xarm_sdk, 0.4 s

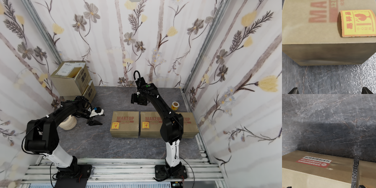R 404 -74 203, 26 33 -91, 7 -94 -32, 69. L 299 176 135, 0 -77 -64, -100 0 -1, 69. Camera -111 -86 883, 67 -2 -75, 0 -100 3
right.set_servo_cartesian([404.3, -73.8, 203.1, -160.6, -15.5, -1.3])
right.set_gripper_position(617)
left.set_servo_cartesian([298.8, 175.9, 135.0, -179.2, -50.1, -90.8])
left.set_gripper_position(615)

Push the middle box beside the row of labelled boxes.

right.set_servo_cartesian([404.1, -73.8, 205.3, -160.4, -15.8, -1.3])
right.set_gripper_position(627)
left.set_servo_cartesian([298.3, 178.2, 143.2, -179.8, -51.7, -90.3])
left.set_gripper_position(623)
